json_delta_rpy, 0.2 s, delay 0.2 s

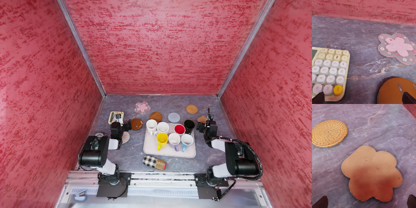R 364 -342 69, 81 -21 -56, -26 -97 -1, 95. L 382 301 85, 93 0 -37, 3 -100 9, 95. Camera -149 37 928, 64 1 -76, 1 -100 0

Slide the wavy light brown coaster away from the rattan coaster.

{"right": {"position": {"x": 0.1, "y": -1.5, "z": -4.7}, "rotation": {"roll": 0.4, "pitch": 1.5, "yaw": -1.1}}}
